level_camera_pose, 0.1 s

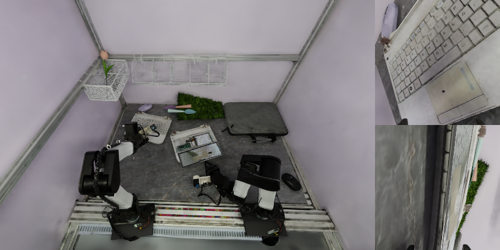R 105 824 371, -36 35 86, -18 -93 31, 35. L -278 766 548, -4 65 76, 55 65 -53, 50. Camera 858, 0 78 63, 100 0 0
R526706343464535586482407531035 L431691387496565576555565447050

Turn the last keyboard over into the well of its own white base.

R526706343464536586482407531036 L431689388499563578553566448050
